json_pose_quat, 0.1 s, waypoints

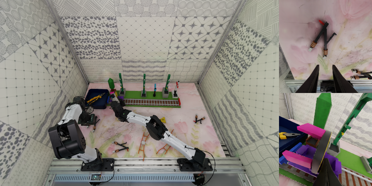R 485 227 66, 96 16 -23, 24 -91 34, 0. L 241 394 87, 5 -3 -100, 8 -100 3, 34. Camera -135 44 878, 64 0 -76, 0 -100 0
{"right": {"position": [0.485, 0.227, 0.066], "rotation": [0.058, 0.757, 0.203, 0.619], "gripper": 0.000}, "left": {"position": [0.241, 0.394, 0.087], "rotation": [0.015, 0.999, 0.041, 0.024], "gripper": 0.034}}

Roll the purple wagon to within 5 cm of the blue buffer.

{"right": {"position": [0.487, 0.215, 0.091], "rotation": [0.056, 0.761, 0.207, 0.612]}, "left": {"rotation": [0.017, 0.999, 0.038, 0.022], "gripper": 0.033}}
